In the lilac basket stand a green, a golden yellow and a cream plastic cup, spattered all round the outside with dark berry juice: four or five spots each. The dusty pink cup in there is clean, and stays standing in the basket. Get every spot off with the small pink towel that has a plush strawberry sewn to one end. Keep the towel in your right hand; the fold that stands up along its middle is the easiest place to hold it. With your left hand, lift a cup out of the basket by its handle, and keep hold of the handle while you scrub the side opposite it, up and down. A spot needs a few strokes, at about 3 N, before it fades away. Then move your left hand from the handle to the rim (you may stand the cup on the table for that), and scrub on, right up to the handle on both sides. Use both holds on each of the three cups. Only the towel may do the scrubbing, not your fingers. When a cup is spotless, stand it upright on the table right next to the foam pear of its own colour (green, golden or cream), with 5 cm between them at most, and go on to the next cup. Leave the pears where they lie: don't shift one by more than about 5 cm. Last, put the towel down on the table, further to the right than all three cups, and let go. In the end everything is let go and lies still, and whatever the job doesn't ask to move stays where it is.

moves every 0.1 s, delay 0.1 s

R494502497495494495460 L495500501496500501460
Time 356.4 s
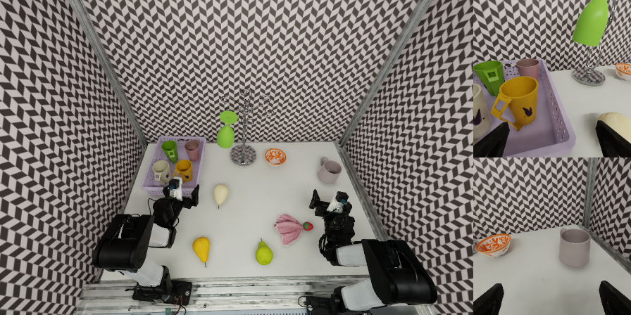C551 R597683361515506599599503484095 L449687372526511596596497474094

R488505494489488491460 L490500502493500502460
R478508489482480485473 L482496503488499504468
R472514485476474480493 L478494505485500505487
R467523484470470477500 L476499504479501506493
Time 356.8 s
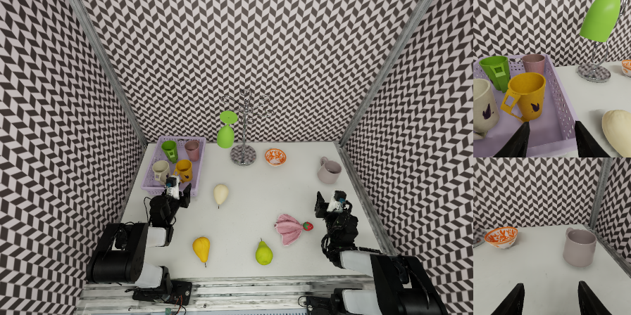C551 R593681359505512599600493495051 L444686373523518596597497477046

R465530484467468475500 L475509501473501507500
R464533482465467475500 L475516498469502507500
R465535477464466475500 L475517495467502506500
R465533473464466475500 L475516493468502506500
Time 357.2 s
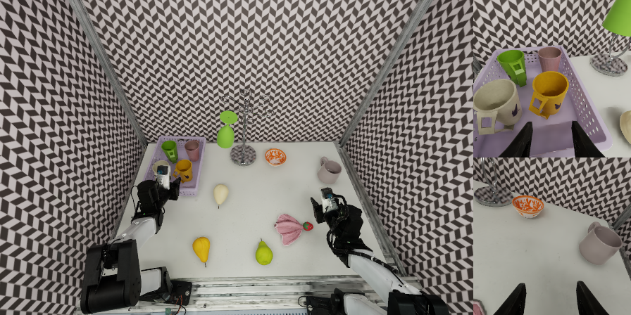C551 R584684356485537592592472527049 L434683377518537591598499481043

R464530471465465475500 L476514492468503506500
R463528469465465475500 L476516491468503506500
R466529467464466475500 L475516490468502505500
R469528465464466475500 L475515489468502505500
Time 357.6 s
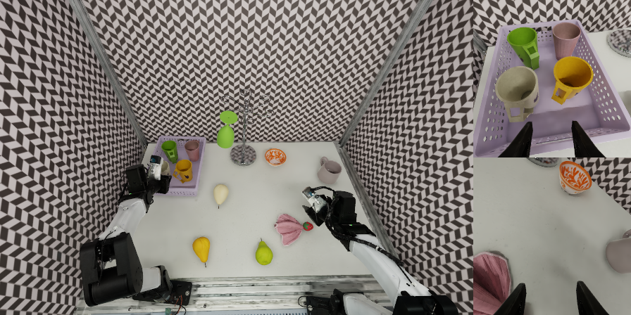C551 R573689352472567569569464563049 L424683379514561578598500482043

R473526464466468474500 L473513489469501506500
R476523464467468474500 L474513490471501506500
R479521463467469473500 L476515488472500506500
R483518464468470474500 L481519489476500505500
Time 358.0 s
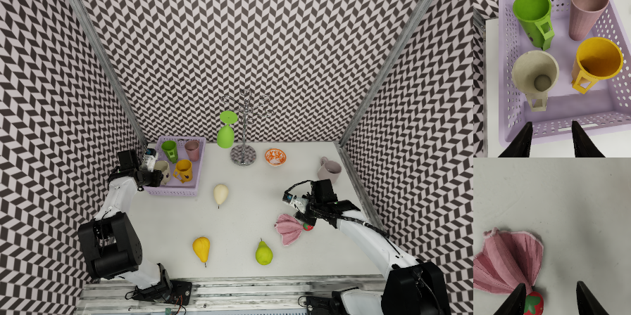C551 R561696346474589537535473590049 L415684380510580559598501482043

R486515465470472475500 L485521491480500504500
R492512467474477478500 L491522492486500502500
R496509470478481481500 L494519495491500501500
R502505475484488487500 L497511497495500501500
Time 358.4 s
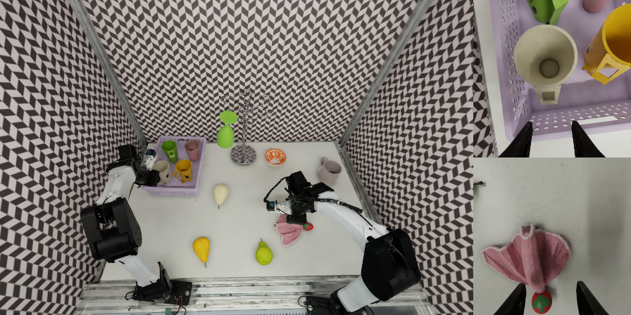C551 R553701341489599510504490599049 L411690380508589544598501482043

R505501481488493492500 L497505498
R507499485492497495500 L498502499
R505499488493498496500 L499502499
R504500490494498497500 L499502499
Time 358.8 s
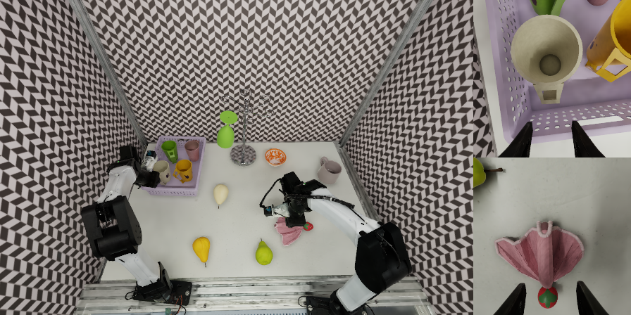C551 R554701337496600503497497600049 L410692379507590543598501482043

R503500491494498497500 L499502499
R502500492495499498500
R501500494497499499500
R501500495
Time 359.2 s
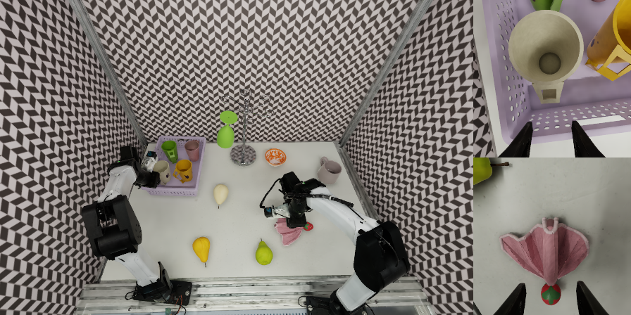C551 R554701336498600499496501600049 L410693379507591541598501482043

R500500497 L499498501
hold
hold
hold
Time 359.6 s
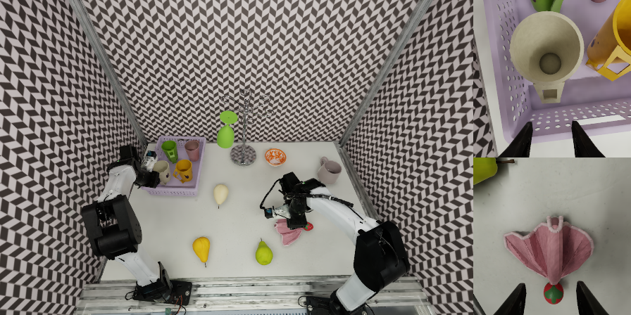C551 R555701335498600498496502600049 L410692379507591541598501482043

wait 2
R493508503500502500500 L501513507500499500500
R487516506500504500500 L501526514500497500500
R488527506500504500500 L502532518501496500500
R492536506500504500500 L502531517502495500500
R498534504500504500500 L504519512502496500500
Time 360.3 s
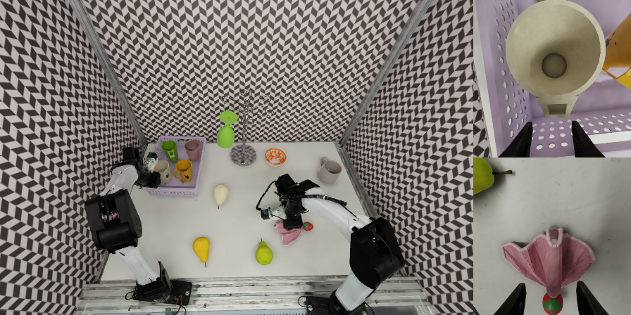C551 R552706335499600497495503600049 L409699382506591540599501484043

R498529505501504500500 L504509508502497500500
R498518506502503501500 L503504504
R498510506502503501500 L504503502
R499506504 L504503501
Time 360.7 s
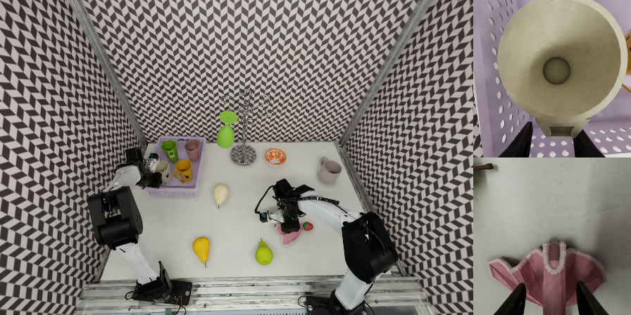C551 R552713335499600497497503600049 L409702384504591541599501486043

R499505502 L505503501
R500505501 L505504499
R500505501 L503503499
R501505500 L501502499
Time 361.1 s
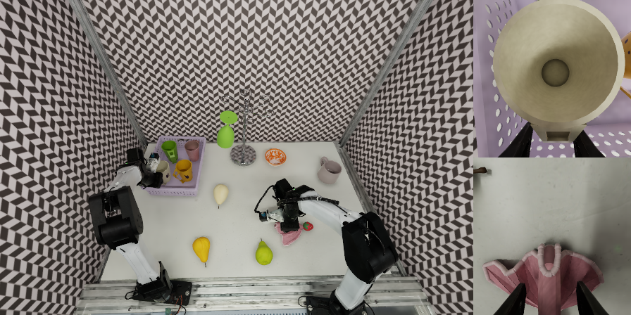C551 R551713336498600498498502600049 L410702385504591542599501487043

R501504499
R501503499
hold
hold
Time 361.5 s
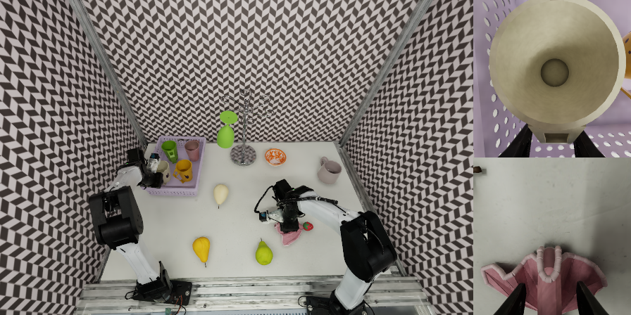C551 R551714336498600498499502600049 L410703385504591542599501487043

hold
R500500500500500500460 L500500499500501500460
R500500500500500500460 L500500499500501500460
R500500500500500500471 L500500499500500500478
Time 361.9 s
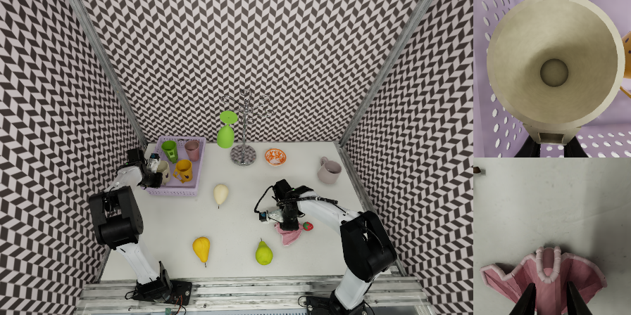C551 R551714336498600498499502600024 L410703385505591542599501487023

R500500500500500500483 L500500499500500500478
R500500500500500500483 L500500499500500500478
R500500500500500500483
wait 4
R500492500500499501490 L500482500
R499485501501499503490 L500464500
R497472502502498505490 L501437499500501500490
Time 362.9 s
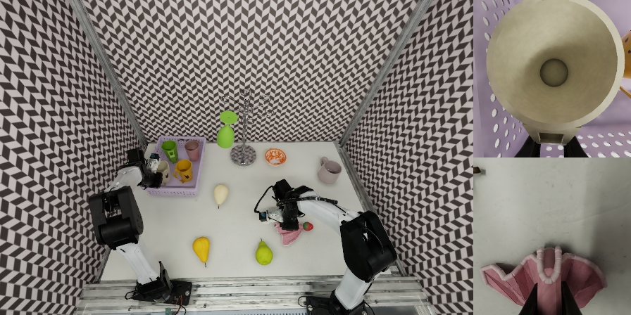C551 R551714336498600498499502600018 L410702384505591541599500487023

R494459503503497508490 L500413501
R492445506505496510490 L511407493506511502490
R491437507507495512490 L522413480507520504490
R489442506507493516490 L537443465507532505490
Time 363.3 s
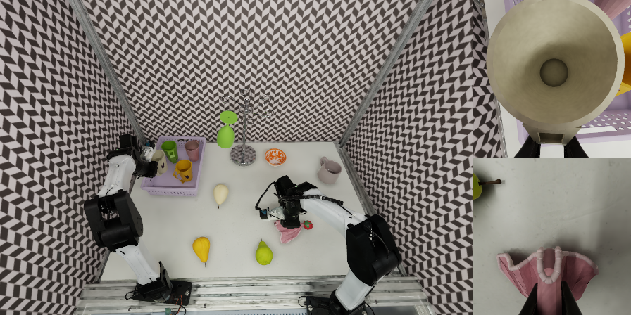C551 R550706337493600499498501600018 L410682385504590543599503484023

R488450504507491520490 L548466462508541506490
R486460504508490523490 L554482465509546506490
R483464505509489525490 L555489469510548507490
R479465507511488526490 L556487475513549507490
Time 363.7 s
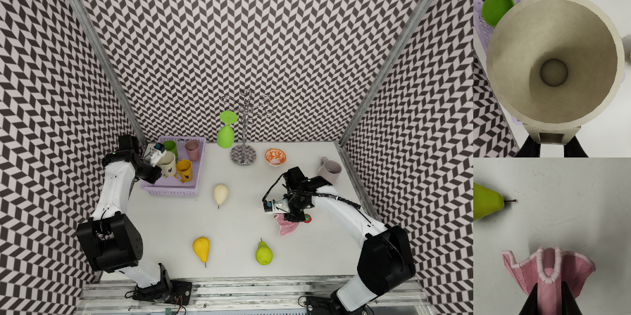C551 R548694339477597503493496600018 L423673374514589544586511450023

R477467508512488527490 L557484478515550507490
R477468508513488528490 L559480481516550506490
R478468509513488528490 L561479482516550506490
R478465510514488529490 L564481481515549505490
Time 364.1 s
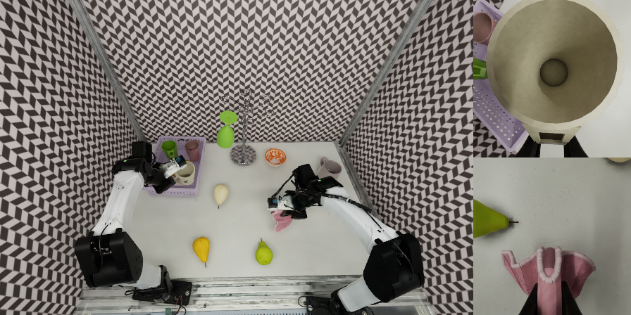C551 R544688340455589505488488599018 L441672366528587541552522418023

R477464511515487529490 L565483478514549505490
R477463510516487529490 L567482477513548505490
R477461509516488529490 L568482477513547505490
R478462508516489528490 L571480476513547505490
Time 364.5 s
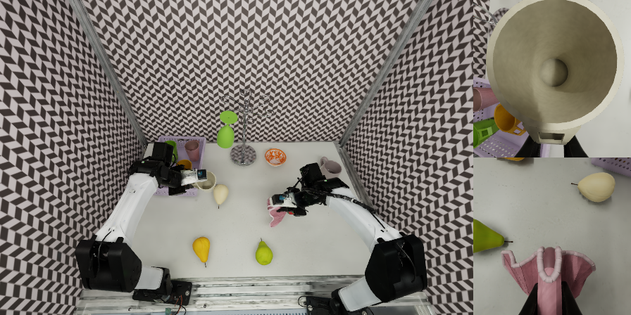C551 R539683342435575507484478596018 L461670360539586533505534406023

R480461507515489527490 L572476478514546504490
R482463506515490524490 L571476482513544504490
R484465506514491522490 L567481483511541505490
R487470504512492519490 L554486485508533505490
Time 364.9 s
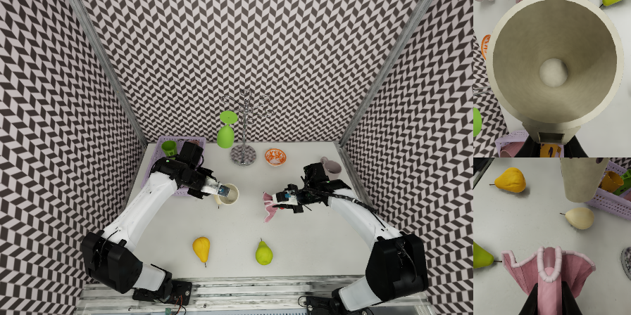C551 R535677344419559507484467593018 L485666353547585522458544420023

R490473504510493516490 L542488487507526504490
R493477503509495512490 L522490492505515502490
R495482502507496509490 L510491497503508501490
R497486501505497506490 L503492499501504500490
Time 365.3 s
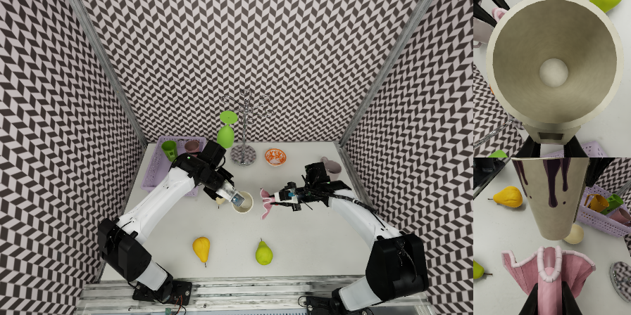C551 R533673345413549506484460590018 L498665349548587514438545436023

R498488500505498505490 L502491500
R499489500504498504490 L503491500
R499489500504498504490 L503491501
R499489500504498503490 L503493501
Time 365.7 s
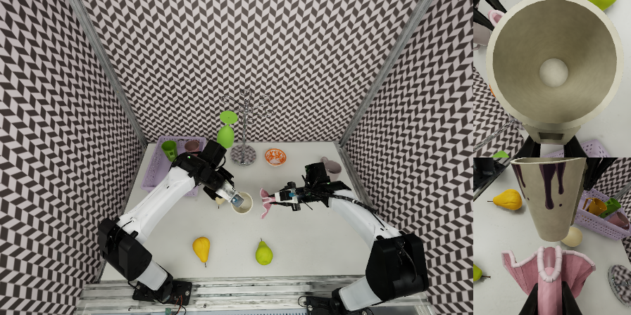C551 R532672345412546506484459590018 L498664349547587514436545438023

R499490501504499502490 L502496499
R499492501503499501490 L502499498
R500493501 L501499498
R500494501 L502499499
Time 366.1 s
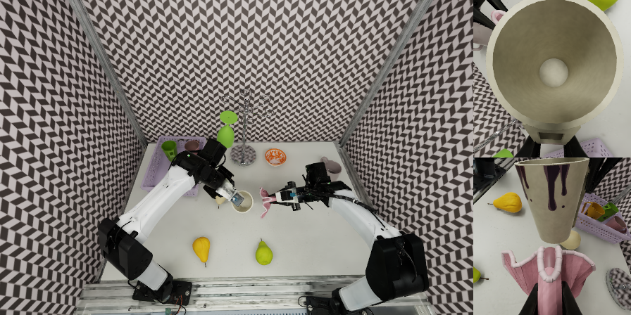C551 R532671345411544505484457589018 L498663349548587514436545438023

R500494501 L502499500
R500495501
R500497500
hold
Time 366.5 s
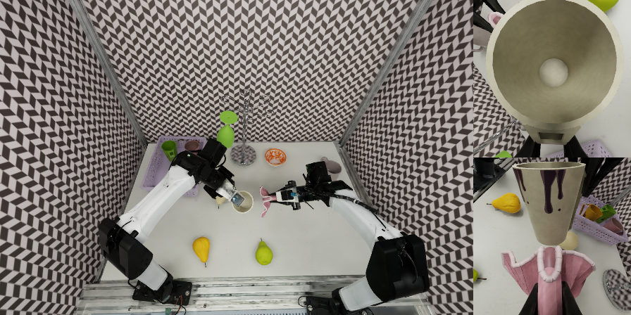C551 R532670345410544506484455588017 L498663349548587513436545438023

hold
hold
hold
hold
